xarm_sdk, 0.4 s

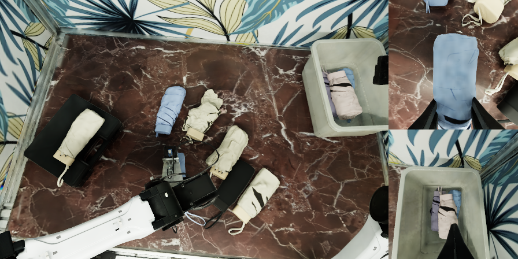R 550 -442 212, 58 -4 -82, 10 -99 13, 0. L 221 62 67, 33 6 -94, 17 -99 -1, 47. Camera 149 4 764, 32 3 -95, 9 -100 0
right.set_servo_cartesian([550.0, -441.6, 211.6, 171.2, -34.4, 11.0])
right.set_gripper_position(0)
left.set_servo_cartesian([220.9, 61.6, 67.3, -179.6, -19.9, 9.5])
left.set_gripper_position(421)

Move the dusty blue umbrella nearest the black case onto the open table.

right.set_servo_cartesian([549.9, -441.6, 211.6, 171.2, -34.4, 11.0])
left.set_servo_cartesian([219.9, 62.5, 58.8, -179.1, -21.1, 9.4])
left.set_gripper_position(355)
